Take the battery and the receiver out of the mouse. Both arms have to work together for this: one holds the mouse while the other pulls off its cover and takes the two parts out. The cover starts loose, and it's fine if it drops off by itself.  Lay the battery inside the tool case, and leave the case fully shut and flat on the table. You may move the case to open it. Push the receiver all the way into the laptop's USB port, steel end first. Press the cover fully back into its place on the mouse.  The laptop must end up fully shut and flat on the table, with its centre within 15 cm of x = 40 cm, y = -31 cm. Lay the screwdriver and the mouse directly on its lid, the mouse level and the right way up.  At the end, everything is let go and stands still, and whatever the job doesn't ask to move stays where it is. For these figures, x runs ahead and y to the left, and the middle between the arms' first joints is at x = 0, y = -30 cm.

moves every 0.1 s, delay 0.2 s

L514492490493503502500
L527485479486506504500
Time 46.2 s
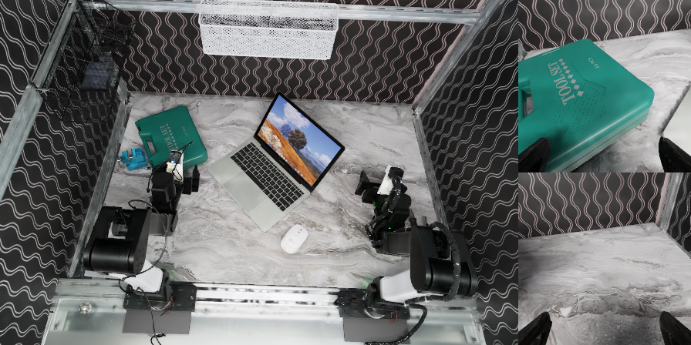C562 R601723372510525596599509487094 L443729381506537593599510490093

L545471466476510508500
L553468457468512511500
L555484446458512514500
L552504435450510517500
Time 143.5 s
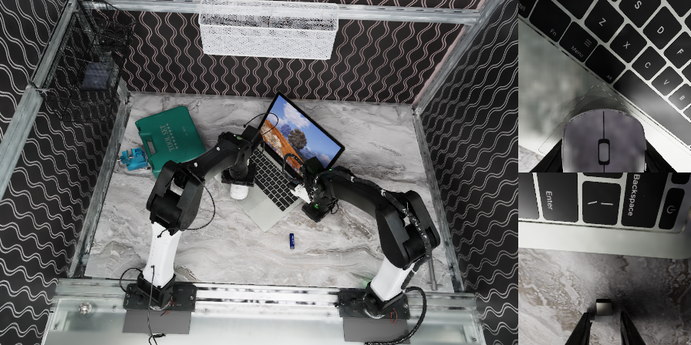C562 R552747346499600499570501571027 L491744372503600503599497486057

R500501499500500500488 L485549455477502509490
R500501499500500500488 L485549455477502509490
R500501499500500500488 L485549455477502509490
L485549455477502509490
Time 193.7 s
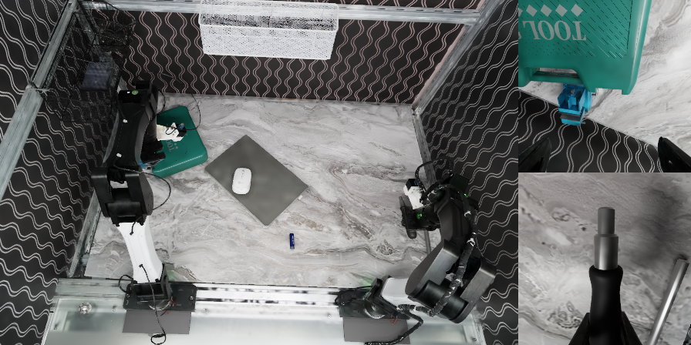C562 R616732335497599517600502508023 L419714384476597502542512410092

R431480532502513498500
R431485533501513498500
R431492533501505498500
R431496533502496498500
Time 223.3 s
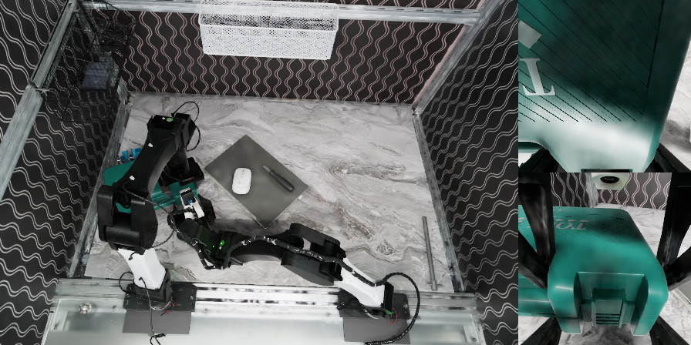C562 R451726349455530584589507545074 L450717352500598480590509543074

R529607485479498478490 L504468526521499497490
R529610484478497477490 L504472524520499497490
R529614482478497476490 L504477522517499497490
R529621480477497476490 L504484520514499497490
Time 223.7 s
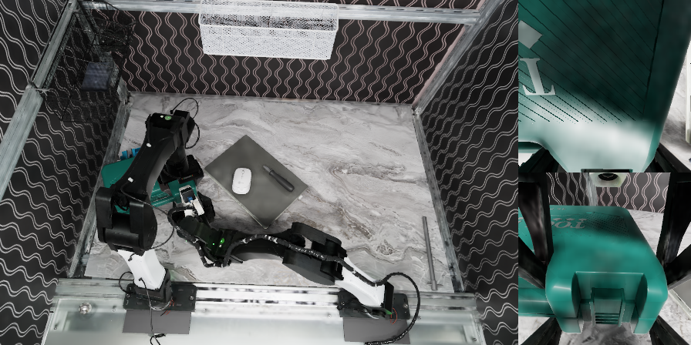C562 R451724350455529585589507545074 L450714353499599484590507543074

R530627479476498476490 L505491519511500497490
R530630479475498476490 L506495518510500497490
R530630478475498476490 L506496518510500497490
R530630478475498476490 L505496518509500497490
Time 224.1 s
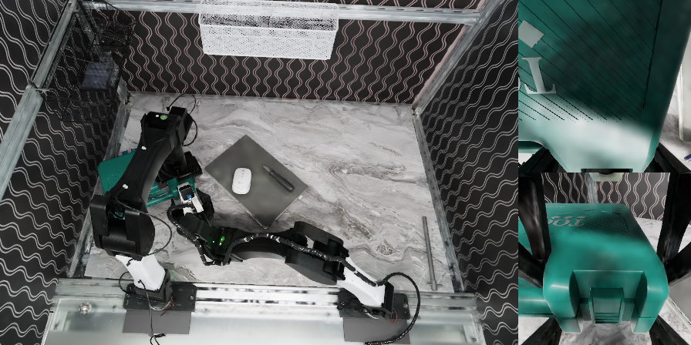C562 R450720351455527585589507545074 L450710353499599489590505544074

R530630478475498476490 L505497517509500497490
R530630477475498477490 L505498516508500497490
R529630476475498477490 L505499515507500497490
R529630475474498477490 L504500513506500497490
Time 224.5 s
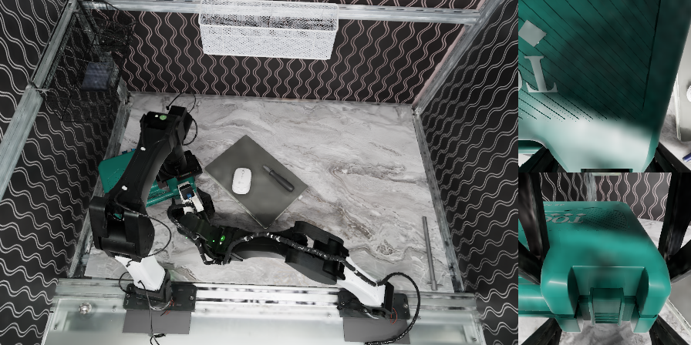C562 R451720352455527585589505545074 L450709354500600492590504544074

R528629474474498478490 L504501512504499498490
R525622473476498481490 L503505508
R518605474478497485490 L502510501497499500490
R514590475480497489490 L501511495494499500490
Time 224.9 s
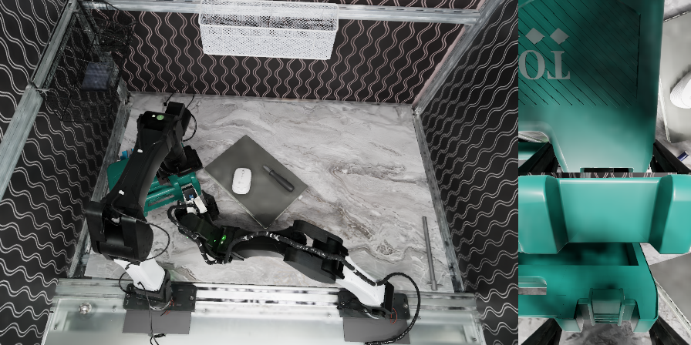C562 R454729352459535584590500544074 L451707358502600501590498543074

R512585475481497490490 L501511494494498500490
R511582476481497491490 L501511493494498500490
R512579478482497491490 L501511493493498500490
R511575479482497492490 L501511493493498500490
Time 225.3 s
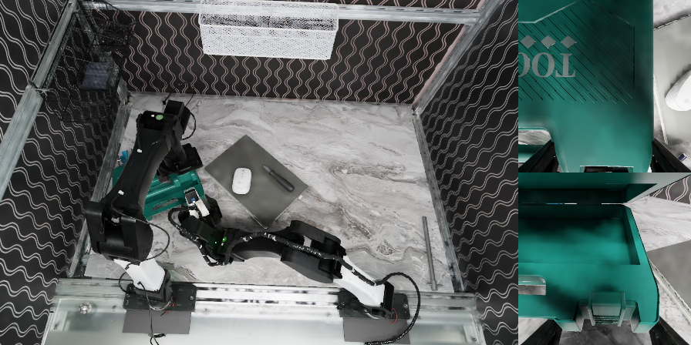C562 R456734352461538584590498543074 L451706360503600503591496542074

R511571479483497492490 L500510493494498500490
R510567480484497492490 L500508493495498500490
R510560482486498493490 L500505493496498500490
R510554484487499493490 L500503494497498500490
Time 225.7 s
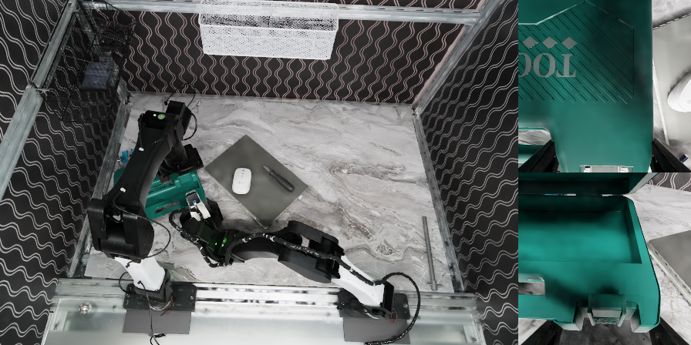C562 R456739351461542582590498544074 L451708360502600501590498542074

R510550485488499493490 L500502495497498500490
R510548486488499493490 L500501495497498500490
R510546487489499494460 L499501495
R506531488496497492462 L495501491496505503490
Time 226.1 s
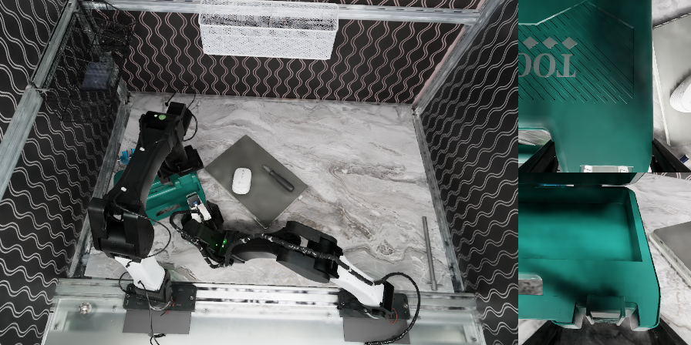C562 R457744350460546579590501544056 L452709360504600501589496546074

R509528490498496488467 L484503487495508510490
R510528491499496486486 L479504486495508513490
R511527492500496485500 L478503486495508513490
R511526492500497486500 L480503487495507512490
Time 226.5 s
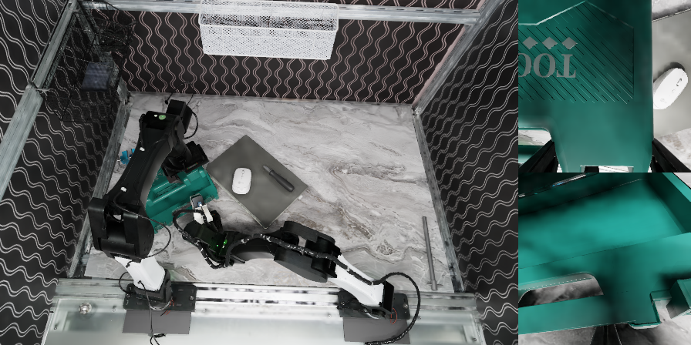C562 R456746349458548577590510542000 L457708362514599503585486550074

R511526493500497486500 L480503489496506512490
R511525494500497486500 L481503492497504512490
R513525496499497486500 L482503493497503511490
R514525497499498486500 L483503494498501510490
